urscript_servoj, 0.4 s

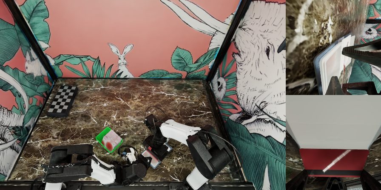R joints 35 91 48 -50 -15 77, 168 -134 34, -19 18 -97, -69 -73 1, 85. L joints -81 116 43 36 -33 -112, 144 -117 23, 61 -60 -51, 38 -34 86, 0. Camera -128 -75 881, 63 -1 -77, 0 -100 1
servoj([0.6077, 1.5924, 0.8433, -0.8741, -0.2623, 1.3493]) # right
rq_move(23) # right
servoj([-1.4198, 2.0260, 0.7518, 0.6322, -0.5727, -1.9576]) # left
rq_move(255) # left

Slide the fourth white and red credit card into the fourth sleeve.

servoj([0.6058, 1.6042, 0.8307, -0.8486, -0.2645, 1.3454]) # right
rq_move(35) # right
servoj([-1.4195, 2.0261, 0.7556, 0.5984, -0.5696, -1.9628]) # left
